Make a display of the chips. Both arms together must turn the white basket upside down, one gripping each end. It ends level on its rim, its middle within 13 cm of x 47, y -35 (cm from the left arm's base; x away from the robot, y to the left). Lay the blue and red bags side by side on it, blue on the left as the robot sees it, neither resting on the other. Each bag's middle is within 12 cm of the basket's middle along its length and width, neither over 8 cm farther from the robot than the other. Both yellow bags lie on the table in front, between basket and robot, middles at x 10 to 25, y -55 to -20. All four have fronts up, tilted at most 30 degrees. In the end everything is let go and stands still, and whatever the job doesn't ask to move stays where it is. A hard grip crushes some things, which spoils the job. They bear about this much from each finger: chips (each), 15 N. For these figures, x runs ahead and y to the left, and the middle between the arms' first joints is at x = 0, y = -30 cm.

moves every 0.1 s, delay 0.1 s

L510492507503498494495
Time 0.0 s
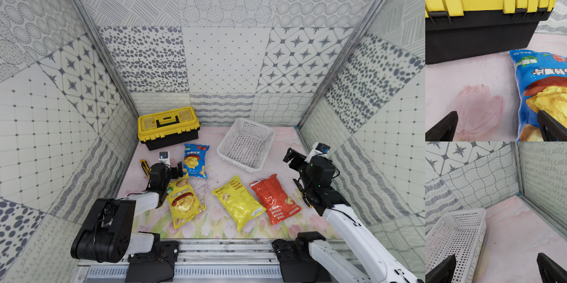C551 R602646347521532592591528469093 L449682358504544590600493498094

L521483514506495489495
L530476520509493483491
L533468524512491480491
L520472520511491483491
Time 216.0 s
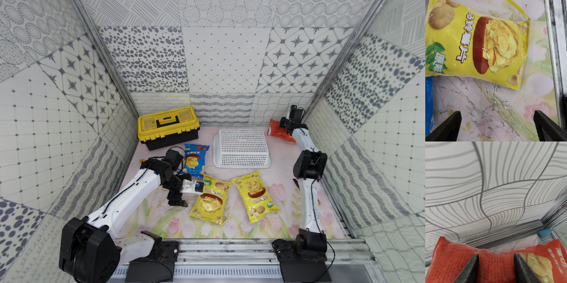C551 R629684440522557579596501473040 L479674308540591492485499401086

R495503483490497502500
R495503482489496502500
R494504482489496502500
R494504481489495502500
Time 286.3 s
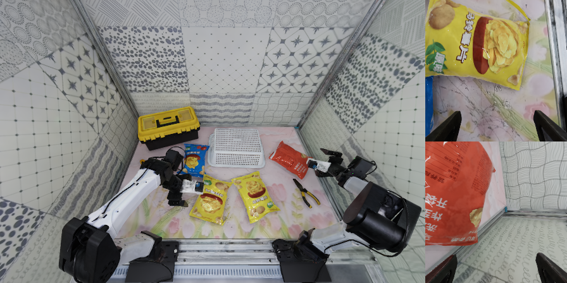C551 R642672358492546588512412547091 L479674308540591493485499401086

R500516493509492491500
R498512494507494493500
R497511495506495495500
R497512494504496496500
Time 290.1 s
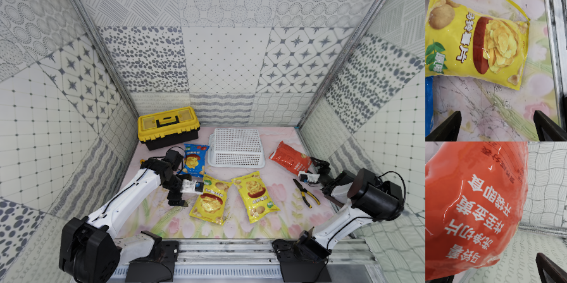C551 R639690359482532593496405531091 L479674308540591493485499401086

R501494514
R503495511
R504497508
R504498506
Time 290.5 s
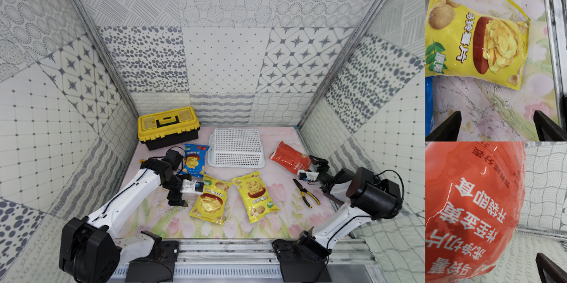C551 R638690361481531593494405530091 L479674308540591493485499401086

R504498506
R503498505
R502499503
hold
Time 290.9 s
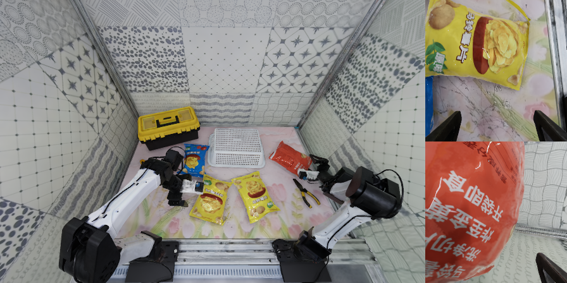C551 R639689363482531594495405530091 L479674308540591493485499401086

hold
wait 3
R496498501501499501500
R494497502502498501500
R490494502504498501500
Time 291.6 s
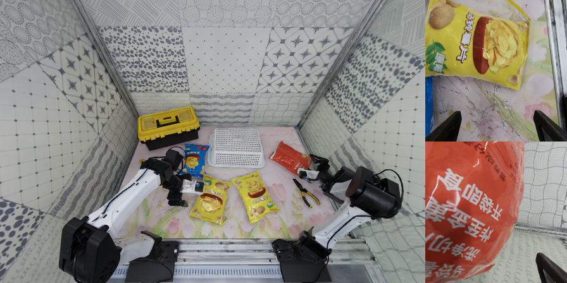C551 R639689363483531594496405531091 L479674308540591493485499401086

R489490502506497501500
R487483500509496501500
R485480497511496502500
R484479495512495503500
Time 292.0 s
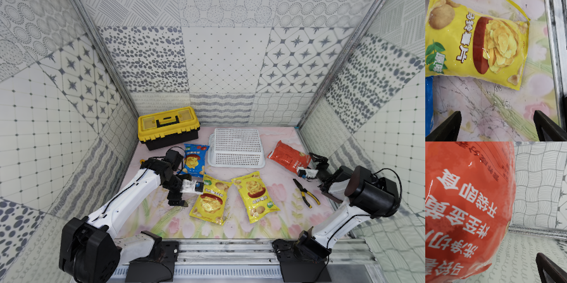C551 R637686364482526595497404526091 L479674308540591493485499401086

R483478496513494503500
R486482499512492502500
R487486501511492501500
R489489505510491500500
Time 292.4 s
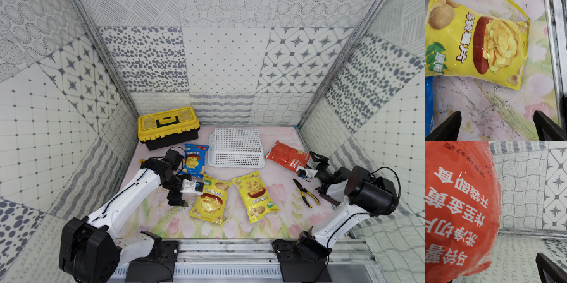C551 R634682365477515596500401516091 L479674308540591493485499401086

R490489509510490499500
R493487510509491497500
R494488508507492497500
R494490506506493497500
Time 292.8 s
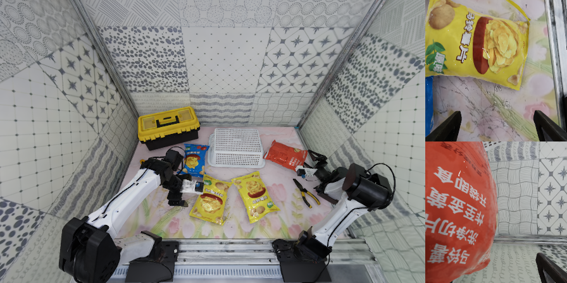C551 R633681368470509595499400509091 L479674308540591493485499401086

R494494506505494498500
R494496507504494498500
R495497507504494498500
R495496504503495498500
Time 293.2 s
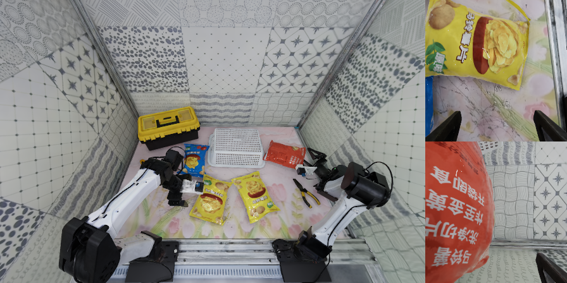C551 R633680371466506594497400506091 L479674308540591493485499401086

R495497501502496499500
R495497498502497499500
R496497498
R496497498
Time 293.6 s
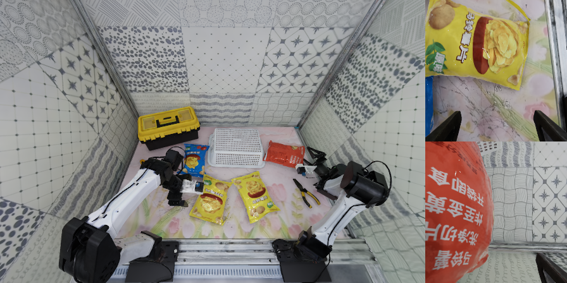C551 R632680372465506593497400505091 L479674308540591493485499401086

R496498498
R497498499
R498499499
hold
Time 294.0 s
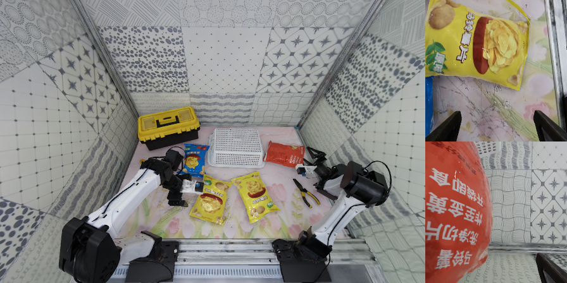C551 R632679371464505593496400503091 L479674308540591493485499401086

hold
hold
hold
R496496507
R492491513501498500500
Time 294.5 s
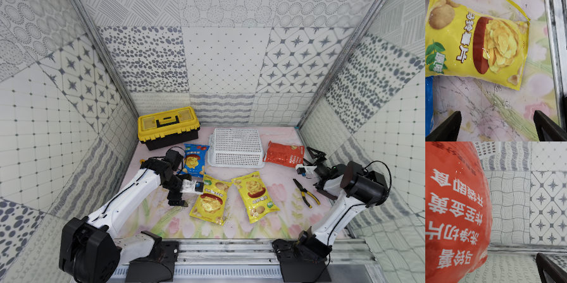C551 R631679371463504593496400503091 L479674308540591493485499401086

R488487518502497500500
R488485520502497500500
R490487519501497501500
R491487519501497501500
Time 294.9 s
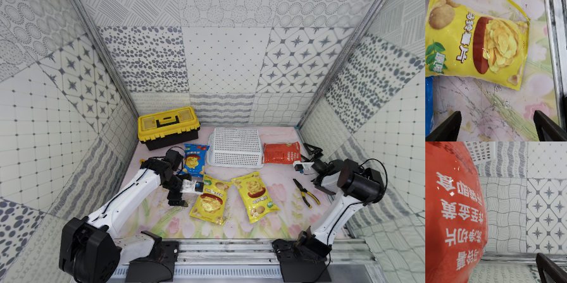C551 R626675377457502590494400499091 L479674308540591493485499401086

R491487518500496501500
R491487517500495501500
R490488515499494501500
R489488514499493501500
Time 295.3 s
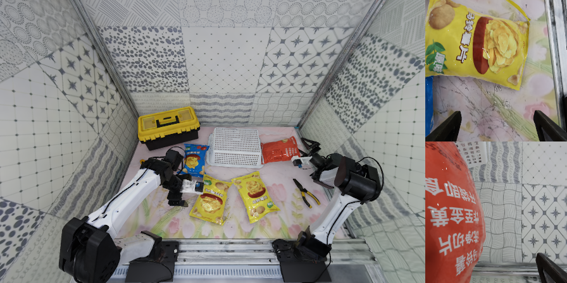C551 R623670382452500588494400496091 L479674308540591493485499401086

R488489513498491501500
R488488513498490501500
R492494509498493501500
R496500504497496501500
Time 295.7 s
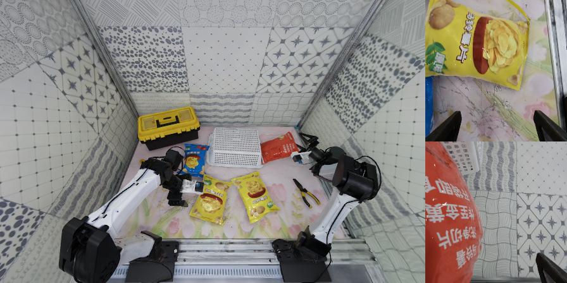C551 R619665386444499583493400494091 L479674308540591493485499401086

R499505501496499502500
R500505501497500502500
R501504501
R501503501
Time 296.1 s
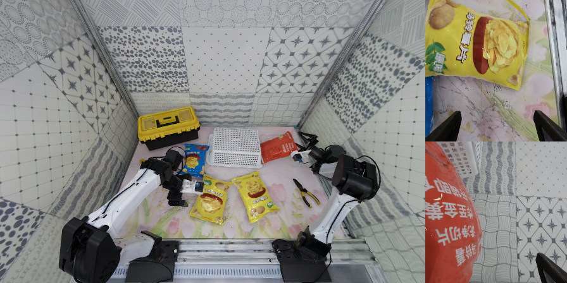C551 R618665387442499581494400495091 L479674308540591493485499401086

R501502501
hold
hold
hold
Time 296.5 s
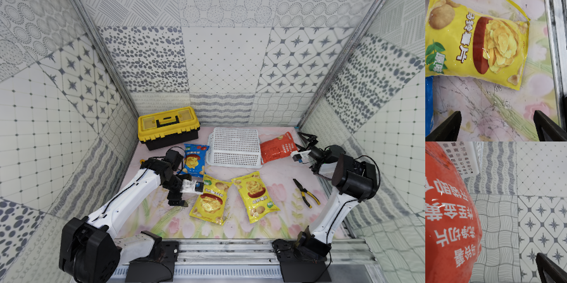C551 R618666387442500581495400496091 L479674308540591493485499401086

hold
hold
R497493502497499503500
R494487504494497505500
R491481505492495507500
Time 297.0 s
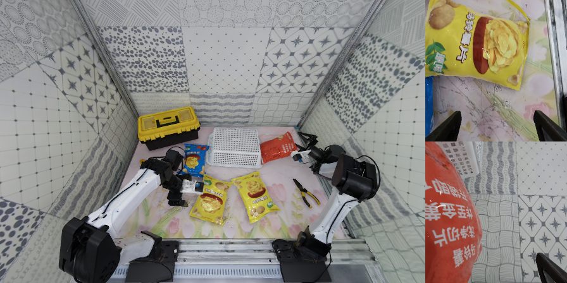C551 R619666387442500581497400498091 L479674308540591493485499401086

R487475504492494507500
R484471502494493506500
R483468501496493504500
R482468500498493502500
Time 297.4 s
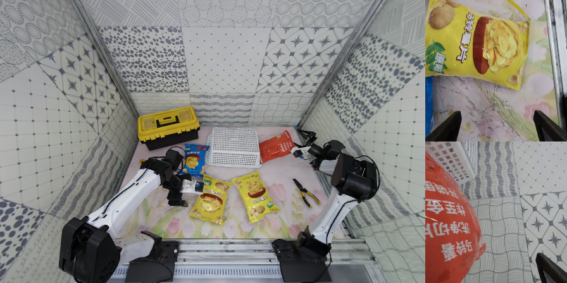C551 R616664390438503579505400507091 L479674308540591493485499401086

R482469499500494501500
R480470498501494500500
R479470498502494499500
R478470498502494499500
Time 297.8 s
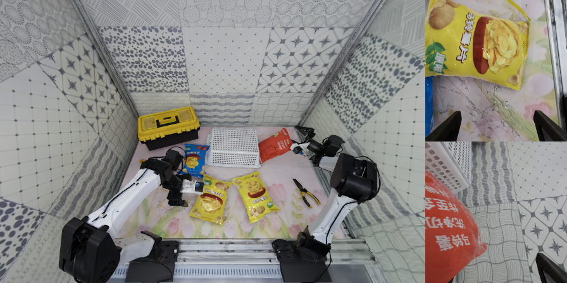C551 R612659391434504575507401511091 L479674308540591493485499401086

R477470498503494499500
R483474497503496499500
R489479496503497499500
R494482495503498499500
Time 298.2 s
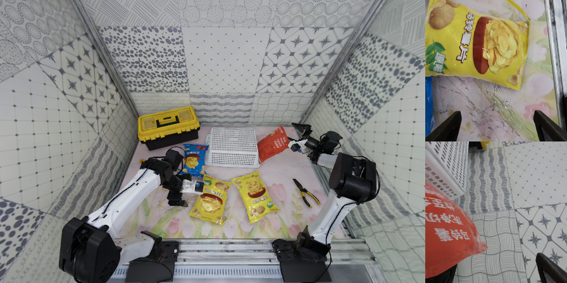C551 R606655392431504573506401511091 L479674308540591493485499401086

R496483496503498498500
R496483496503498498500
R496483495503498498500
R496484496504499498500
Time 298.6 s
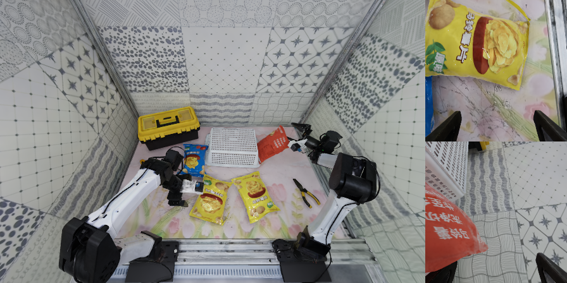C551 R606655391431504572507401512091 L479674308540591493485499401086

R498488497504500498500
R499494499503500498500
hold
R501502501
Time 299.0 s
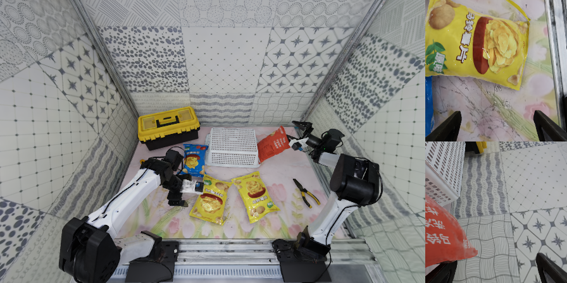C551 R605651391430503571505401510091 L479674308540591493485499401086

R501502501
R501502501
R501502501
R501502501
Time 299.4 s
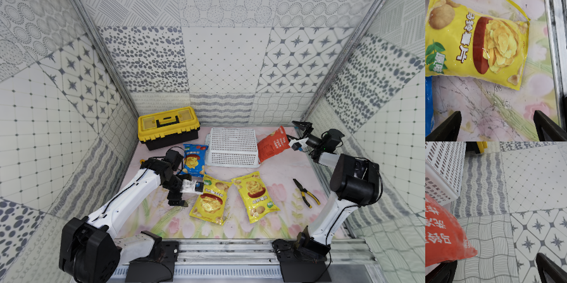C551 R605651391430503571504400508091 L479674308540591493485499401086

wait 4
L498492507499496499495
R501502500 L496484515499492497495
L496477525499488494495
R501502500 L498474529499486492495
R501502500 L501478530498485491495
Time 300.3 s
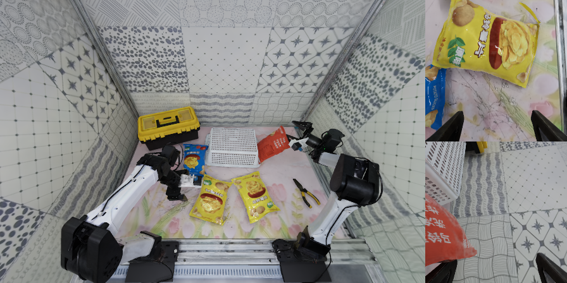C551 R605650391430503571504400508091 L477669315544590499495501400078

R501502500 L503482532497485490495
R500502500 L504488537497483490495
R500502500 L504491543499482489495
R500502500 L505493532500487491495
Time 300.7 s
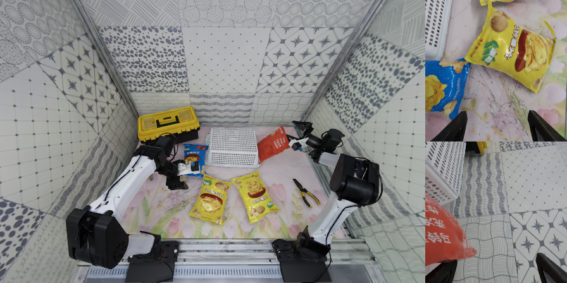C551 R605650391430503571504400508091 L477666324549587503509499400072

R500502500 L507494536502487491495
L508493541503487490495
L508494551503485489495
L506494541503488491495
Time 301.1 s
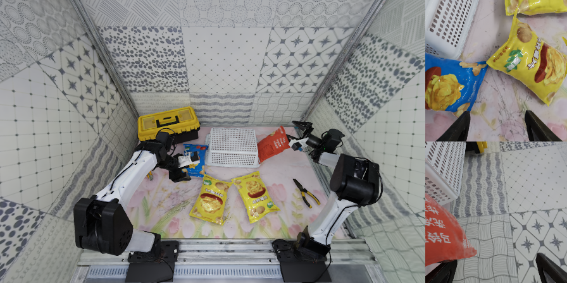C551 R605650391430503571504400508091 L478666336554583510524497403064

L507493540504489492495
L508492539505490492495
L509493545505488492495
L509495548505488491495
